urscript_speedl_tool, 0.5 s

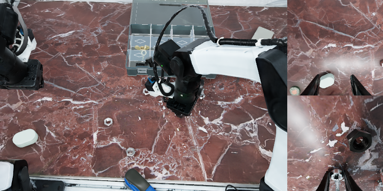R 113 692 374, 2 100 -2, 47 1 88, 21. L -291 565 386, 2 96 28, 100 0 -5, 49. Camera 708, 0 85 53, 100 0 0

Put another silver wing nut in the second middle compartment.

speedl(in_tool([0.157, 0.165, -0.116, -0.24, 0.35, 1.02]), a=5) # right
rq_move(232) # right
speedl(in_tool([0.000, 0.000, 0.000, 0.00, 0.00, 0.00]), a=5) # left
rq_move(121) # left
